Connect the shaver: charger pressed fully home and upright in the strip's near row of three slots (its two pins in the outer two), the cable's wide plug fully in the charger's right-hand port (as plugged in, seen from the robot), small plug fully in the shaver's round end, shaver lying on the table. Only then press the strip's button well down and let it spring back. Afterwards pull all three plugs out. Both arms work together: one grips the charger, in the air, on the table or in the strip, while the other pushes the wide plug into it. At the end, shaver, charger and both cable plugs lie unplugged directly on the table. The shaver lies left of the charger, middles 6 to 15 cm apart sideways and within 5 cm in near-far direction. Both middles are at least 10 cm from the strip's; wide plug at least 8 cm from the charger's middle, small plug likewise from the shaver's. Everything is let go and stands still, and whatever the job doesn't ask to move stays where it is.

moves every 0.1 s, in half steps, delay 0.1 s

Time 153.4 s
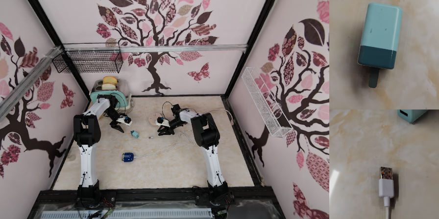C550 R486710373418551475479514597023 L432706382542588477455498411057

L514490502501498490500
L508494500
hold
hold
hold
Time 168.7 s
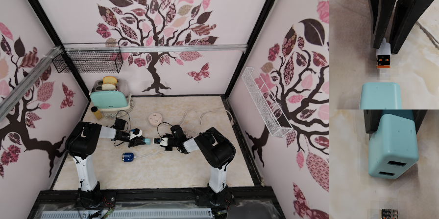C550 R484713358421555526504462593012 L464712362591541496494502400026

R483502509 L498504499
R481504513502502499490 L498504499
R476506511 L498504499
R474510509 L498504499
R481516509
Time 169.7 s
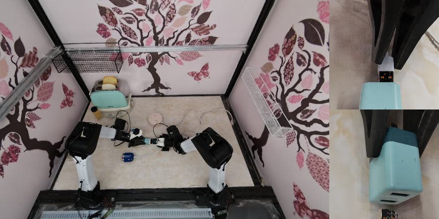C550 R479713359421555527504461592012 L464712362591542495494501400026

R498508501
hold
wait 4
R498500501
R496500501
R489502501
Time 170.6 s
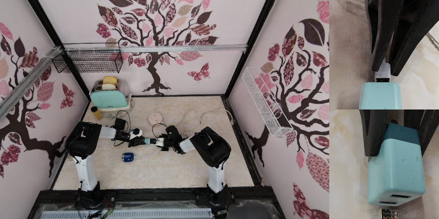C550 R479714359421555527504461592012 L464712362591542495494501400026

R487502500
R489502501
R494498500
hold
hold
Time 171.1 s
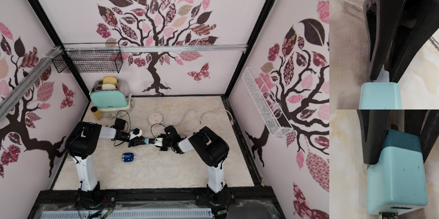C550 R477715359422556527504461592012 L464712362591541495494501400026

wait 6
R486488498505496504490 L505498497501502498490
R472478496506492508490 L512492493502504494490
R458464494509488513490 L519486491502506492490
R444452493511484518490 L526480489505510489490
R433444492514478523490 L531476488506512487490
R425436492516470530490 L536474486507514485490
R431432492515480527490 L533474487507512485490
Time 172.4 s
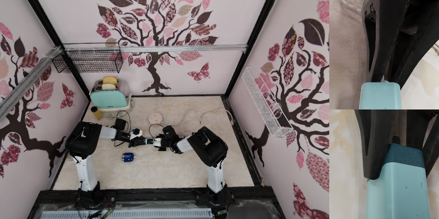C550 R475715359421556526503461592013 L464712361591541495494501400026

R426426488515488526490 L536472486507512485490
R430430489517482526490 L536472486507514485490
R434432490517476526490 L536472486507514485490
R448446493515480521490 L528478490505510489490
R460456494511486518490 L521484492505508491490
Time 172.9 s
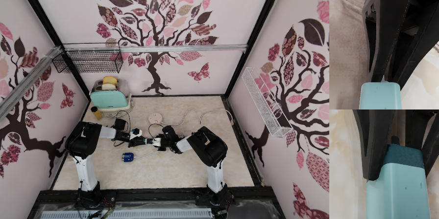C550 R474715359422556527504461592012 L464712361591541495494501400026

R462460495512488516490 L521486494504508493490
R470468495509490513490 L516488494504506495490
R476474497507492511490 L512492495504504495490
R480478498506494508490 L509494497503502497490
R484482499506494506490 L507496498
R488486498505496506490 L504498499502502499490
R492490500503498503490 L504498499502500499490
R498496501 L502500501502500501490
R499498502502500501490 L499502502
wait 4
R500498500502500501516 L499502502501500502531
R499498502502500501516 L499502502501500502531
R500498500502500501514 L501500502502500501526
L508476509509502492500
R504504499 L505478510508500494500
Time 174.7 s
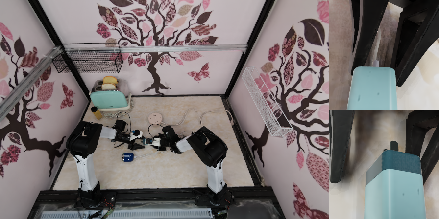C550 R474714359421555527504460592027 L463715360590544494495498400056

R504504499 L505478510508500494500
R509490498 L505478510508500494500
R511474497497500497500 L506478508508500494500
R524460497 L506480508506500502500
R532446497 L506482506505500512500
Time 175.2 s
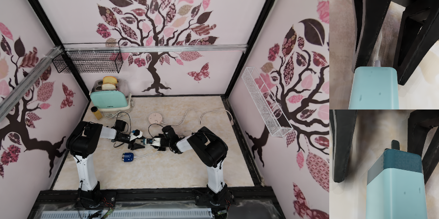C550 R474713359422556526503461592027 L463715361589544495495498400056

R545442516494500505500 L506482506506502523500
R559454533487502509500 L506482506505502531500
R559468534483500509500 L503484509505502531500
R550474542481498515500 L500488506506500535500
R543474544480496519500 L496492505505500537500
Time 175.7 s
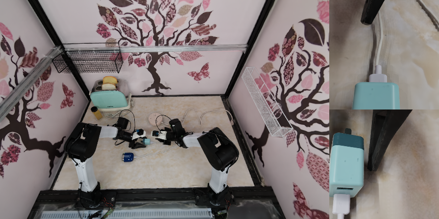C550 R484704367420553528510466593027 L465714361580560496495499400056

R537478545479496521500 L497492503504502535500
R538490547475496522472 L498488508504502535500
R541500546468496522472 L498488508505500537500
R537500543469496520489 L496488505504500535500
R541496546468496522500 L496486505504500537500
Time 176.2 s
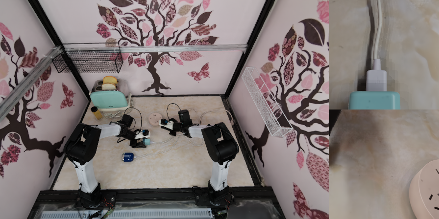C550 R492699380415545527516474595000 L465715360565575496494499400056

R539496543468496524500 L496486507504498537500
R537498543468498524500 L496486507504498535500
R526504518472498517500 L494488505503498524500
R519508512474496515500 L494486505502498521500
R518510510476496516500 L496484507502498520500
